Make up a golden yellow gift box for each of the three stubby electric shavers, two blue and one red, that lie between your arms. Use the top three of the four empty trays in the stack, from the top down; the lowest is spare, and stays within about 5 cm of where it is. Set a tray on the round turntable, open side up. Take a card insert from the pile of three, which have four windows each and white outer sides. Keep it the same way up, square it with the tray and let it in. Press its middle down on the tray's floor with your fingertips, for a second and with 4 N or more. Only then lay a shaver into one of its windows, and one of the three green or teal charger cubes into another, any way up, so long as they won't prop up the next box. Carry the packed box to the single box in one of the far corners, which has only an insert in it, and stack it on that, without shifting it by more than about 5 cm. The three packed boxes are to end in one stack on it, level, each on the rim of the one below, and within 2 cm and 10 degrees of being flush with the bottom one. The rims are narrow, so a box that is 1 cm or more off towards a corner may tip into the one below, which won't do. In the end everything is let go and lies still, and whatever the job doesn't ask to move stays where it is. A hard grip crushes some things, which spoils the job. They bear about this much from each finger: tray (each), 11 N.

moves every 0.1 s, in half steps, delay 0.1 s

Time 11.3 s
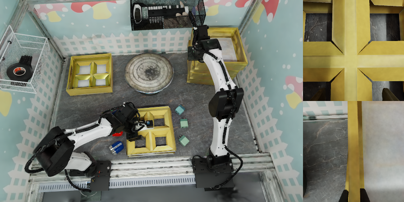C563 R558695417507583555600495495009 L488736322552586504509499400063

R500442502516500495500
R500442504516500497500
R500444504516500497500
R502452506514500499500
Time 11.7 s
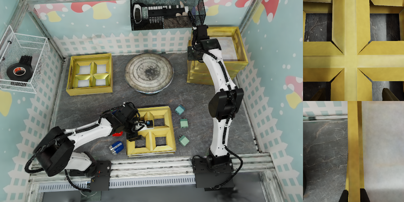C563 R558693416509582556600493495009 L488736322552586504509499400063

R502468506510500499500
R500488508
R498504508
R498510506
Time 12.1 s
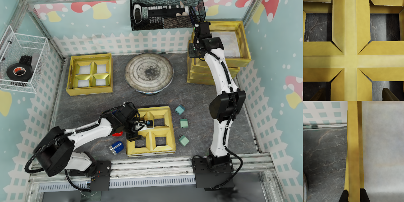C563 R558687416509579560600493494009 L488736322552586504509499400063

R498510506
R498510506
R498512504
R498512502
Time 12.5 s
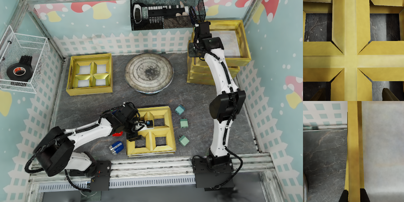C563 R558687417509578561600493494009 L488736322552586504509499400063

R498512502
R498512500
R500514500
R500514500
R500512500
R500512500
R500510500
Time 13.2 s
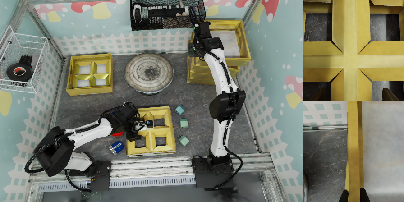C563 R558687417509578561600493494009 L488736322552586504509499400063

R500510500
R500508500
R500508500
R500506500
hold
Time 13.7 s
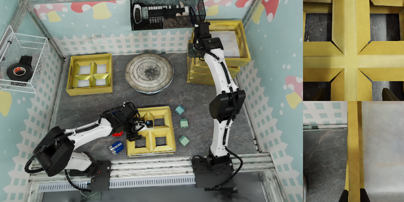C563 R558688417509579561600493494009 L488736322552586504509499400063

hold
hold
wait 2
R489496485500492502500
R478494471500484500500
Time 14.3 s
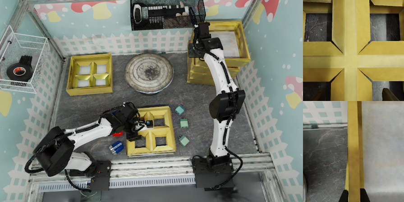C563 R558688417509579560600493494009 L488736322552586504509499400063

R461486446500472500500
R448456429506462502500
R450428437516464505500
R448430437516460505500
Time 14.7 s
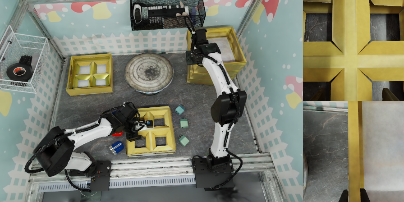C563 R552693407501583555599492510009 L488736322552586504509499400063

R446444437514458505500
R453458445512464503500
R448462441510458503500
R444462438512454505500
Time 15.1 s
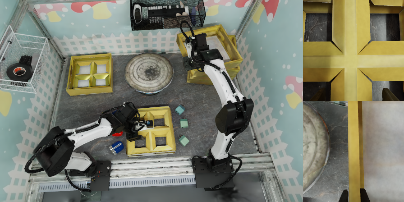C563 R547691399491583556596493525009 L488736322552586504509499400063

R455460449512462505500
R451460449512458505500
R447460449512454505500
R439468444510446505500
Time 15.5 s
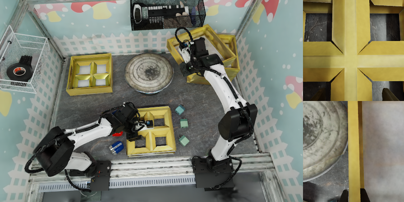C563 R540691392480583553590493543009 L488736322552586504509499400063

R433468444510442505500
R433466448510440507500
R435468450508440506500
R437472450506438506500
